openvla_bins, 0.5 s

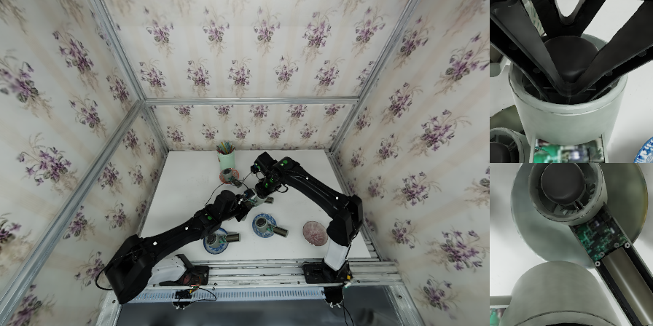R 82 139 813, -22 51 83, 80 -39 45, 37. L 20 180 799, 67 -10 73, 56 72 -41, 36. Camera 896, 1 -65 -76

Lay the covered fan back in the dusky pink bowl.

138 105 102 130 129 130 105 129 127 128 129 128 128 0
